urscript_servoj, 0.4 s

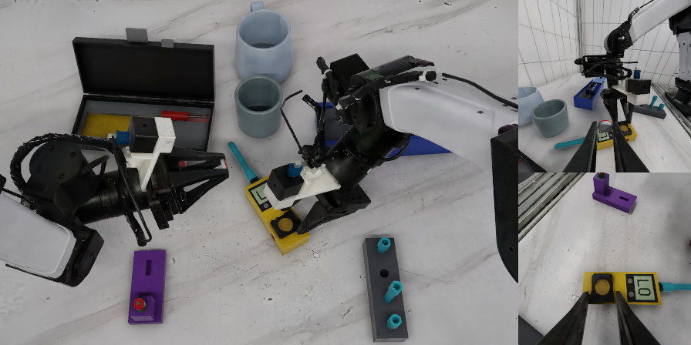R joints 24 123 87 -60 -42 -98, 299 -49 43, -35 57 -74, 86 50 -2, 35. L joints -17 113 32 81 57 -5, 328 58 126, 27 -96 0, -96 -27 10, 19. Camera 10 -4 703, 47 1 -88, 0 -100 -1
servoj([0.4212, 2.1517, 1.5197, -1.0434, -0.7299, -1.7116]) # right
rq_move(158) # right
servoj([-0.2991, 1.9805, 0.5566, 1.4198, 1.0016, -0.0897]) # left
rq_move(203) # left

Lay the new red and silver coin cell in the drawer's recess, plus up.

servoj([0.4107, 2.1465, 1.5547, -1.1076, -0.7260, -1.7247]) # right
rq_move(124) # right
rq_move(220) # left
